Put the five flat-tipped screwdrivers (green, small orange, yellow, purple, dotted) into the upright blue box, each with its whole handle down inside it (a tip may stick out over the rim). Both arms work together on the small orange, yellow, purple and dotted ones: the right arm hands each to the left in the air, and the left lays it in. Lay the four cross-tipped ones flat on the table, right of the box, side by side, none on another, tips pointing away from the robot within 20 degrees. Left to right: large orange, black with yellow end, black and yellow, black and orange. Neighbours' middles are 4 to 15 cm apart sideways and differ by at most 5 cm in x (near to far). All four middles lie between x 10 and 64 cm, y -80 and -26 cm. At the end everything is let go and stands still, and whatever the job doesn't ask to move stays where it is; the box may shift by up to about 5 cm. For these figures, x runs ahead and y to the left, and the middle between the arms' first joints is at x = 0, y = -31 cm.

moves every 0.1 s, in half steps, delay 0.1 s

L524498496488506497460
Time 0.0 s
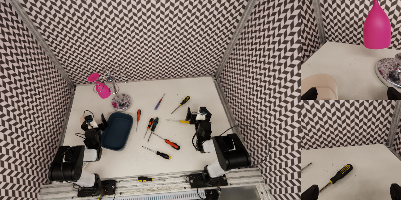C556 R566708379501512599600505498090 L408710367474512596596497527091

L547496490478510494460
L567490485468516493460
L575494486462516493474
L573512486452514494483
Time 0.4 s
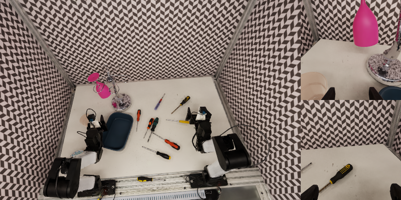C556 R566708379501512599600505498090 L416707365481518596598497520037

L574528480446514496500
L572532474444514497500
L569526471446512498500
L569518469448512498500
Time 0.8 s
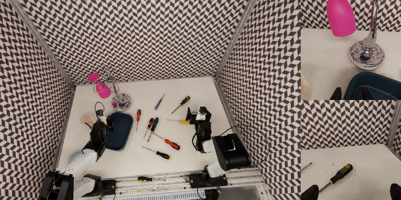C556 R566708379501512599600505498090 L431707364494542591600497508027

L567510469450512500500
L567510467450512500500
L567514467450512502500
L569524466448512504500
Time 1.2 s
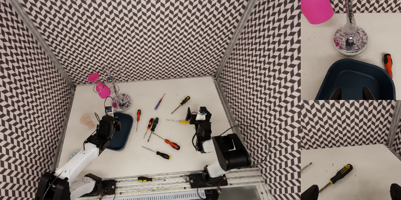C556 R566708379501512599600505498090 L444706361502560580600497500027

L569528464449514506500
L569532464449514506500
L569534464451516506500
L567538465451514506500
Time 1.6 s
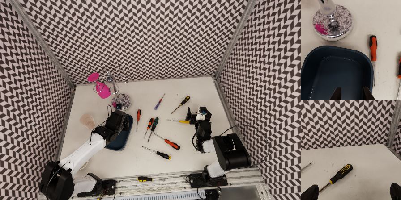C556 R566708379501512599600505498090 L456710358506577564600499491027

L565538465453516506500
L565538465453516506500
L565538465455516506500
L567536465455516508500
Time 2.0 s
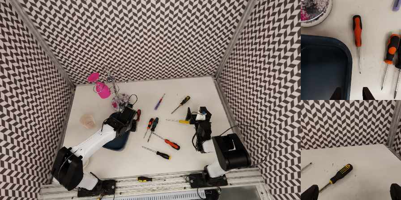C556 R566708379501512599600505498090 L468716355509589545598499482027

L567536465455516510500
L567536463455516510500
L561534463455516512500
L539524465465510509500
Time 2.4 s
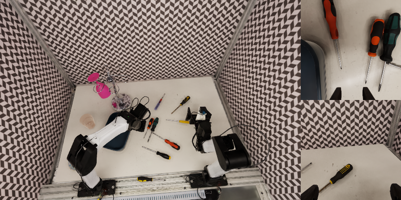C556 R566708379501512599600505498090 L478721353508596528597499474027

L531520466467508511500
L525518466471508512500
L530516472471508512500
L524516472475508510500
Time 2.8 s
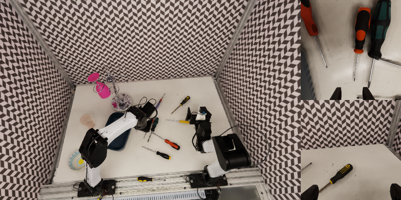C556 R566708379501512599600505498090 L487725351506599515595499469027

L514514471477506510500
L510510473479506510500
L510508477481506509500
L512510479483506509500
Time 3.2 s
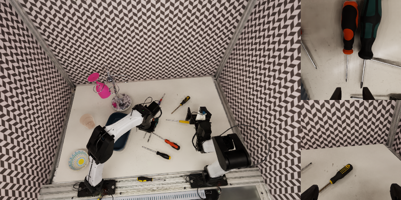C556 R566708379501512599600505498090 L490727350504600507594499467027

L508510477483506509500
L510510477483506509500
L506508478485506509500
L502504480487504507500
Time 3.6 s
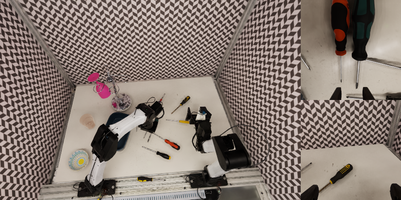C556 R566708379501512599600505498090 L492728349502600503594499465027

L495502482489504507500
L493500483492502505500
L495500486494502505500
L495502486494502505500
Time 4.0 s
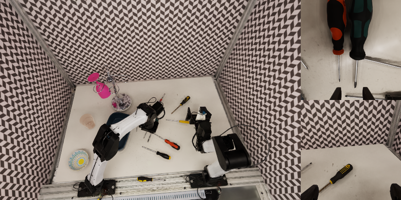C556 R566708379501512599600505498090 L492728348502600501594499465027

L497502488494502503500
L499502492
L498500496
hold
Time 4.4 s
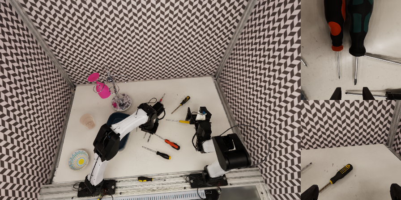C556 R566708379501512599600505498090 L492729347500600498593500464027

hold
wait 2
L506512497500502500500
L511524491
L511544491500504500500
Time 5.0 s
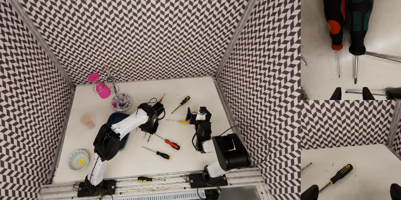C556 R566708379501512599600505498090 L492729346500600498593499464027

L509558493
L502558496
L502552502
L502540504
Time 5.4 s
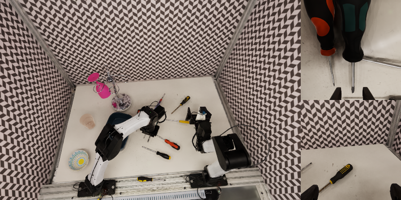C556 R566708379501512599600505498090 L493736345499600497593500462027

L502536502
L500528502
L500528500
L500528500
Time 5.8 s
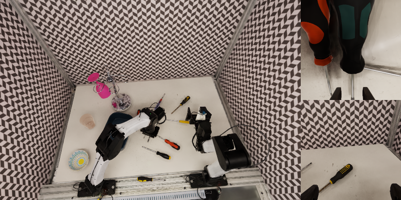C556 R566708379501512599600505498090 L494739345500600498593499462027

L498526498
L496528498
L496530498
L496528498
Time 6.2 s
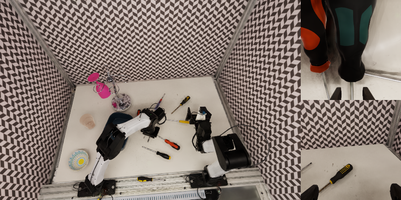C556 R566708379501512599600505498090 L494741345500600498593499462027

L496524498
L496518498
L496514498
L494512496
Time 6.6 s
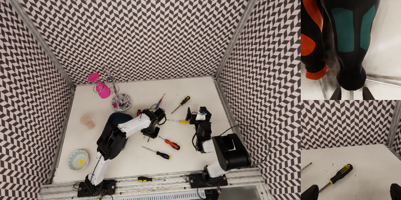C556 R566708379501512599600505498090 L494743345500600498593499462027

L494510496
L494510496
L494510496
L494510496
L494506498
L496500502
L498500502500500500478
L498500502500500500478
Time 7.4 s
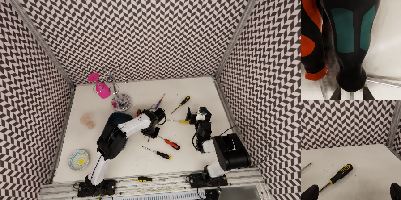C556 R566708379501512599600505498090 L494743345501600498593499462015

L498502504500500500490
L498500504
L498500504
hold
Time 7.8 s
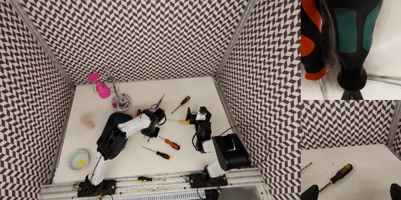C556 R566708379501512599600505498090 L494743345500600498592499462004

R491508511488510501460 L500486500500500500507
R484518521476520500460 L500470500
R479520530466530501472 L496446500
R483518535464536503492 L494422502500498498500
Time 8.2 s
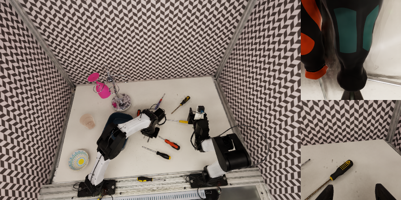C556 R562710382505520598600504494048 L493742345499600497592500462004

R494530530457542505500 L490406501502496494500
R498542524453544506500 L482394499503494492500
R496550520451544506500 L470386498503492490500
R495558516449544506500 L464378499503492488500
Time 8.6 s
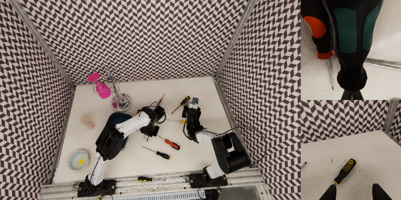C556 R557711389519536591597507477044 L492734344499600495593499463004

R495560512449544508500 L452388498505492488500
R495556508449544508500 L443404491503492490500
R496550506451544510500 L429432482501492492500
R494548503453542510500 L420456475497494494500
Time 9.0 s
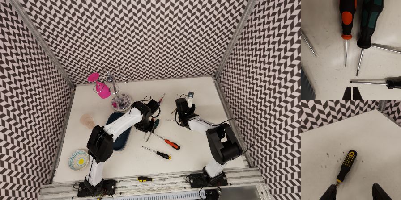C556 R554717395530557577591507459044 L485721345505600497594494467002

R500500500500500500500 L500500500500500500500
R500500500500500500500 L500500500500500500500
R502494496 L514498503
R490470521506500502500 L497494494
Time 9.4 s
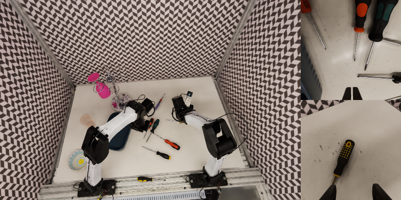C556 R553721395532562571589505455044 L482722344505600495594494467002

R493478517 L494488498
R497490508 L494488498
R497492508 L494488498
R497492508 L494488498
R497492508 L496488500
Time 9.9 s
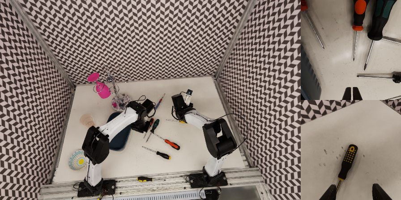C556 R553718396532561573589507455044 L482722344504600494594494467002

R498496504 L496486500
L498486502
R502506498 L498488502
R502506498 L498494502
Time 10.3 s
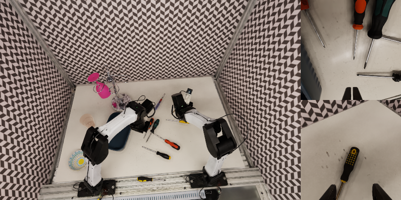C556 R552717397531561573589507456044 L481721344505600495594494467002

hold
hold
hold
hold
R494494477494492503506 L517506511500504502537
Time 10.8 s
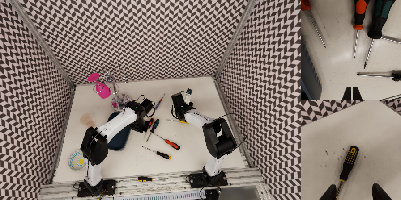C556 R552718397532561572589507455044 L481720344505600496594494468002

R486490455483484507506 L536512525502508502537
R479486432475476508500 L555520539504512504521
R475476416471470510500 L563534543502514506500
R472478405469466508500 L565544537499516510500
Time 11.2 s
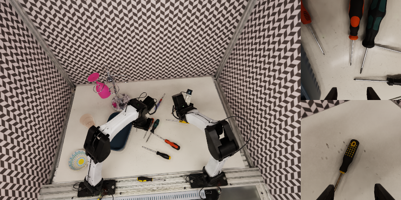C556 R551716392525568569592506461050 L487720350507600499594494466038

R468490399465462507500 L563544535499518512500
R468498395461462505500 L556540533499518510500
R471502393460462503500 L548538528499518512500
R471500393460462501500 L527532512497514510500
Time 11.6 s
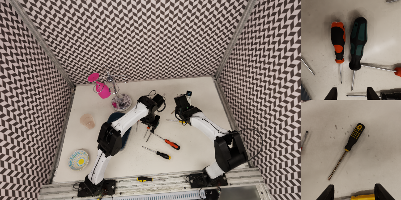C556 R547713380512578561597505475050 L497723357505600500592496460038

R472494397462464501500 L514528501497510510500
R478492422472472502500 L503526490495508510500
R479486432476476502500 L503524492495506508500
R481482440480478502500 L506524495498506506500
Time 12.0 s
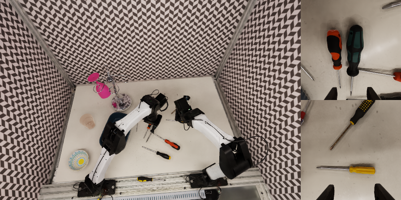C556 R544713369505587548599501488050 L498724357503600500591497459038

R481478442482478503500 L508524497498506506500
R484478451486480503500 L508522499498506504500
R485480457488482501500 L504516498498504504500
R487482461490484501500 L500506500
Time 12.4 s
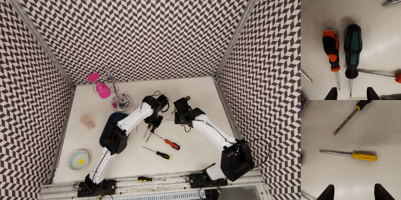C556 R542712363502591541600500496050 L499727357501600498590499457038

R487482465492486501500
R489480467492488503500 L500496502
R488478469494488503500
R488478471494488503500
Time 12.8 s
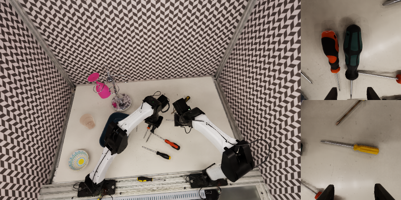C556 R541712360501593536600499500050 L499727357500600499590499456038

R490480473496490504500
R492482479498492504500
R493484483500494504500
R493482487502494504500
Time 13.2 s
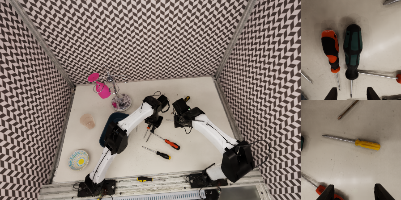C556 R540712358500594533600499502050 L499727357500600499590499456038

R493482489502494504500
R495484492
R496492496
hold
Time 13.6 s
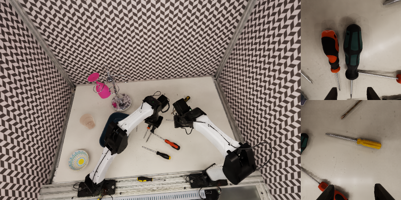C556 R539709356498594534600501505050 L499727357500600499590499456038

hold
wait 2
L504516500500502500500
L508530501498506500500
L508548501498508500500
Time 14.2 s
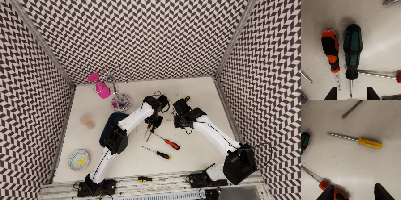C556 R539710356497594534600501505050 L499727357500600499590499456038

L508560499498508500500
L506562498498506500500
L510542501
L512534505502504496500
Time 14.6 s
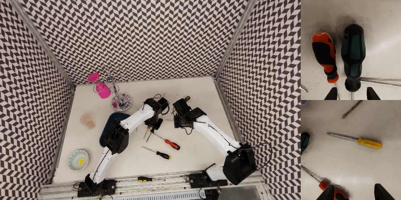C556 R539710356497594534600501505050 L498735356499600497589500454038

L512530503
L508530501
L506530498
L508526499
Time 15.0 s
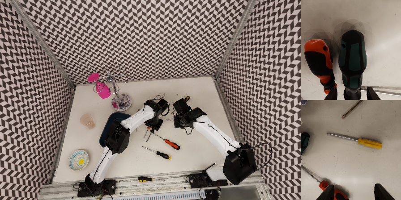C556 R539710356497594534600501505050 L499738357499600497589499454038

L506526498
L506526498
L506526498
L506520498
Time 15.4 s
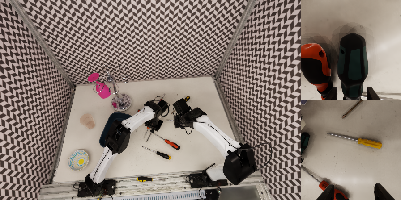C556 R539710356497594534600501505050 L499740357500600498589499454038

L506516498
L504512496
L504512496
L502512496
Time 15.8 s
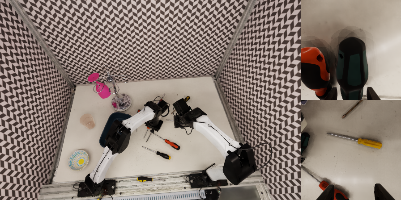C556 R539710356497594534600501505050 L499741357500600498589499454038

L502512494
L502510496
L504506496
L502502498
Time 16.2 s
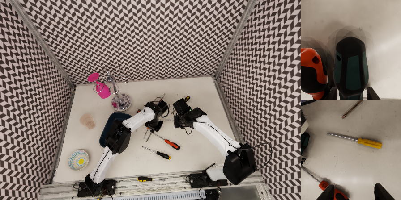C556 R539710356497594534600501505050 L499742357500600498588499453038

hold
hold
hold
hold
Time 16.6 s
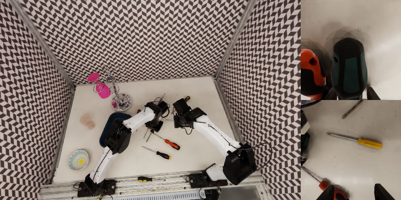C556 R539710356497594534600501505050 L499743357500600498588499453038

L500498500500500500461
L500498500500500500461
L500498500500500500476
L500498500500500500475
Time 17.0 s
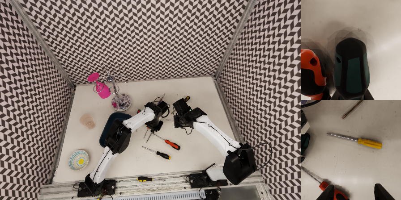C556 R539710356497594534600501505050 L499743357500600498588499453025

L500498500500500500475
L500482500
L500466500
L496440500500498500490
L496418502
L486406499502494498490
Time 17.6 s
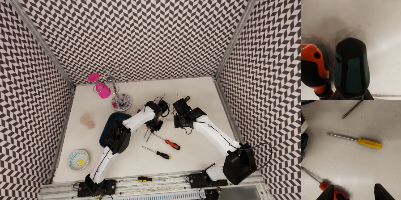C556 R539710356497594534600501505050 L499740357499600497588500453025

L474400496500490498490
R504508522500512500494 L458396493500488498490
R510516545500524500494 L452384494504486496490
R515522567500536500500 L438384497506484495490
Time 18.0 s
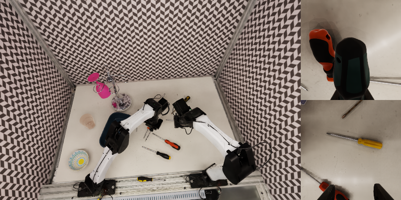C556 R539712357499595532600500503045 L496731355497600495589500454025

R517514584504544500500 L426396496508482495490
R519508592508548501500 L414426491504484496490
R519508592508550501500 L409452487502484498490
R521510588508550501500 L412470491504486496490
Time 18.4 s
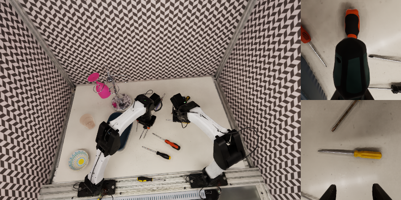C556 R540717369506595530599499483044 L484721353498600495592500461025

R525514586506552500500 L418474495508486495490
R527514584506552500500 L424474500511488493490
R527514584504552498500 L427474504513490491490
R528516579502550498500 L425478506513490491490
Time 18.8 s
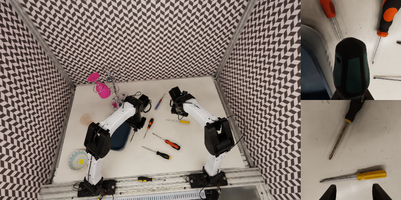C556 R542721383512595530592501461044 L470722350497600492595500468025

R530516573500550498500 L427484504513490493490
R528510544500538498500 L451480508513494493490
R529510536498534496500 L459480509513496493490
R528508528496532496500 L463480509513496493490
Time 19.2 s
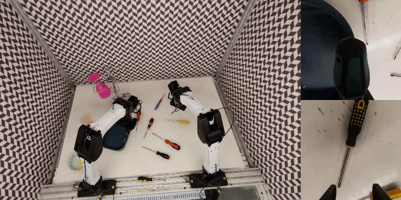C556 R544724393517594528583502444044 L461723349498600493596500472025

R525508536498530496500 L459482505512496495490
R528510528496528496500 L463480507512494495490
R529508518496524496500 L471478508512496495490
R525506514497520494500 L475478508510496495490
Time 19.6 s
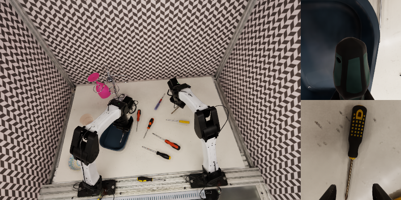C556 R545726399519594526576503435044 L455724348499600494597499474025

R525504512497518494500 L477478508510496497490
R523504512497518494500 L477478508510496497490
R525506512496516496500 L477478506510498497490
R525506512496516496500 L478478504510498497490
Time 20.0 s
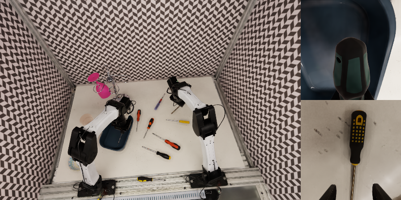C556 R545727401521594525572503431044 L452725348499600494597499475025

R525506508496514496500 L479476506510496497490
R524504504497512494500 L485476507510496497490
R522500498497508494500 L491476507510498497490
R520498498497506494500 L493476507510498497490
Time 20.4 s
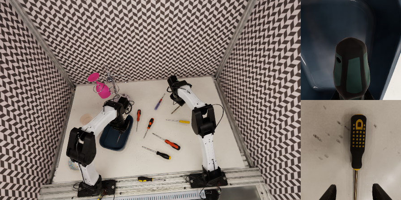C556 R546728403522595524569502428044 L450725348499600494597499476025

R520498498497506494500 L493476507510498497490
R518498499496506496500 L493476507510498497490
R516500497496506496500 L494478505508498497490
R512502497 L496488504
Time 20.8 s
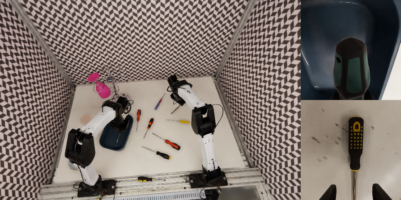C556 R547727403523594523568501427044 L450723349501600497597499476025

R506502497
hold
hold
hold
